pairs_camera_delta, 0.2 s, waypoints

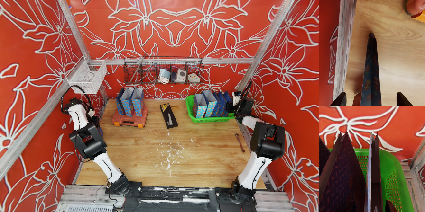R 513 -20 982, -2 -40 91, 100 -3 1, 37. L -426 144 867, 0 58 81, 98 -14 10, 58. Camera 881, -2 -67 -74

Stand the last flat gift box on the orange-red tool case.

R: position x=+2 y=-9 z=-53 rotation rx=-1.8 ry=+0.3 rz=-0.3 grip=+1
